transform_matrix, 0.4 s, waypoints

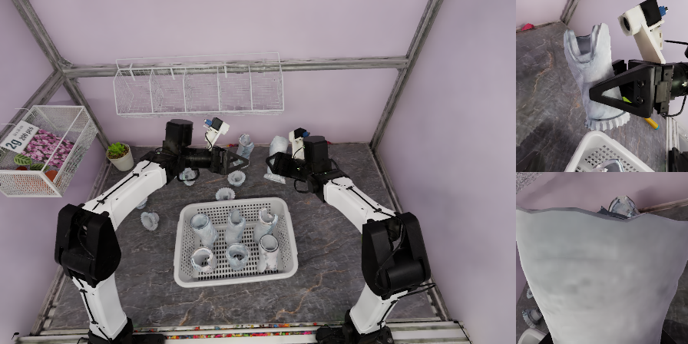R 470 -120 218, 67 58 -46, 26 -77 -59, 55. L 433 -4 274, 20 -93 -32, -73 -36 59, 88. Camera -116 -50 876, 64 -1 -77, -3 -100 -1
right matrix: 0.695 0.261 0.670 0.470 -0.272 -0.767 0.582 -0.120 0.666 -0.587 -0.461 0.218; gripper: 0.055
left matrix: 0.656 -0.728 0.198 0.433 -0.114 -0.356 -0.928 -0.004 0.746 0.586 -0.316 0.274; gripper: 0.088

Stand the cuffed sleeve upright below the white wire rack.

right matrix: 0.458 0.581 0.673 0.454 -0.052 -0.738 0.673 -0.104 0.888 -0.343 -0.307 0.229; gripper: 0.014
left matrix: 0.626 -0.769 0.128 0.421 -0.287 -0.380 -0.879 -0.006 0.725 0.514 -0.459 0.256; gripper: 0.089
